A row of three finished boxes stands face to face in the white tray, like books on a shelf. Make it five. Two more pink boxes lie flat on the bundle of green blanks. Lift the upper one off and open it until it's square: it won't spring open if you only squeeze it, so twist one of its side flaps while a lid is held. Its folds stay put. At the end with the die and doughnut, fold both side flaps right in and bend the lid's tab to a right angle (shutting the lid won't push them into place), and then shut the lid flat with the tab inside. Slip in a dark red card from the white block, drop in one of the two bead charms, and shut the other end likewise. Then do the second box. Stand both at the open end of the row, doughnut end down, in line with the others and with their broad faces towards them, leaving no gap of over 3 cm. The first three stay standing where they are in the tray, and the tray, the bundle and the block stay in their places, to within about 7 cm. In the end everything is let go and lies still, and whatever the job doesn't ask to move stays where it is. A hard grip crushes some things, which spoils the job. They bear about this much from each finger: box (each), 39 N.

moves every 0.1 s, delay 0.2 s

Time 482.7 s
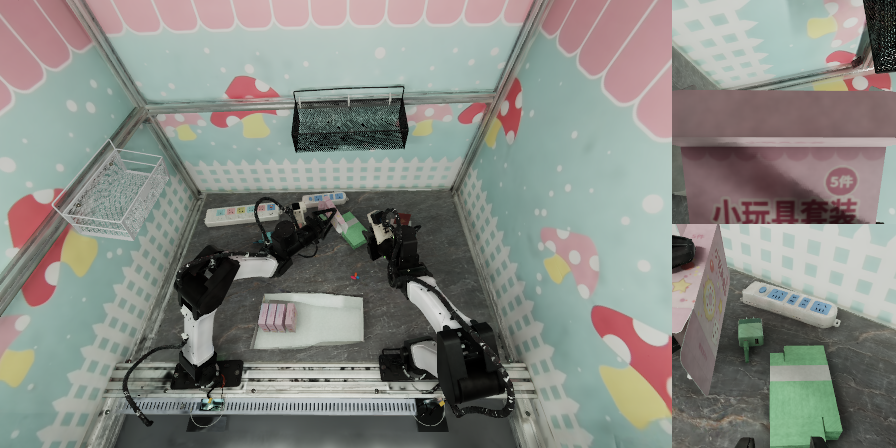C553 R521683381452533581586496551024 L496682396576498565499400498064

L501523496483501490500
L501522496491500497500
L501522496494500500500
L501522496496500502500
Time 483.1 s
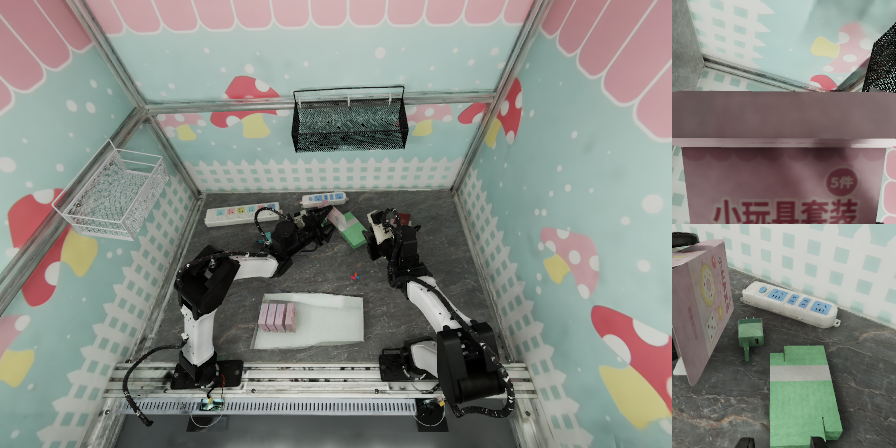C553 R521683381452533581586496551024 L496682396576498566479405522064

L502519496498500502500
L502511497
L501501498
L500495500
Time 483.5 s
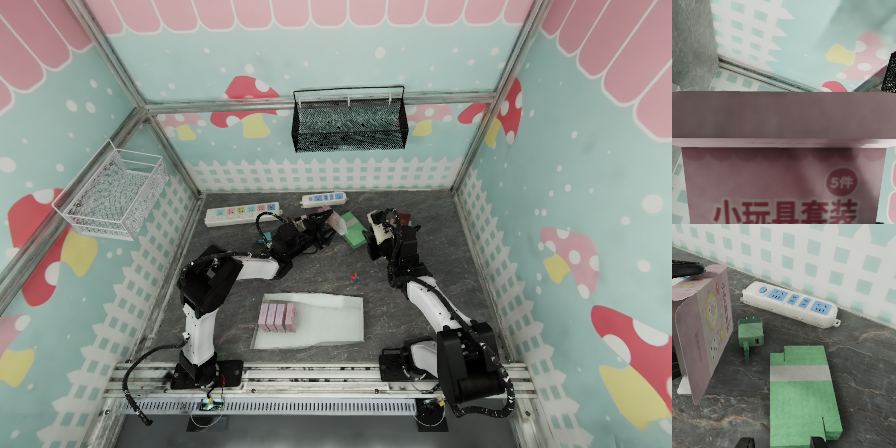C553 R521683381452533581586496551024 L496688395575503566480406526064

L499495500
L499497500
hold
hold
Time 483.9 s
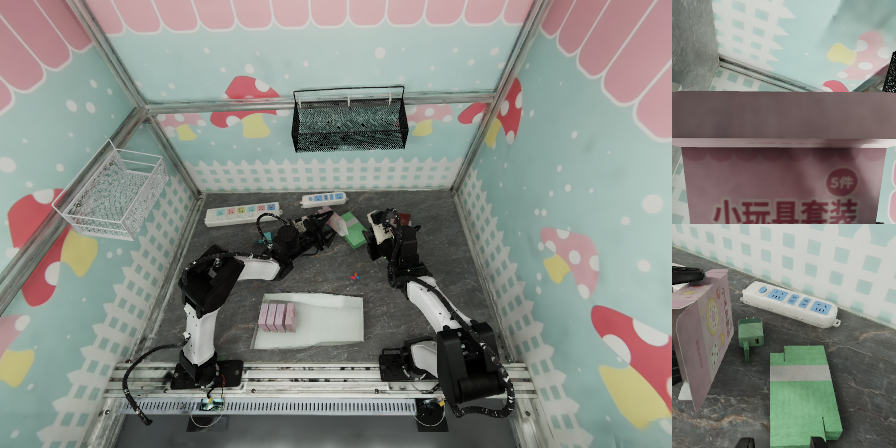C553 R521683381452533581586496551024 L496688395575501566480405525064

hold
hold
hold
hold
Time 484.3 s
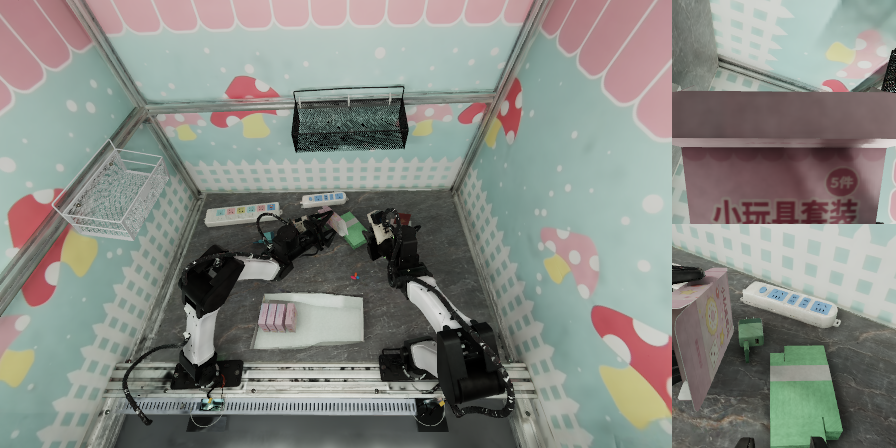C553 R521683381452533581586497551024 L496688395575501566480405525064

R487500497501504499507
R474499494502508498507
R477498494502508499500
R484495499503512499500
R493493505504515499500
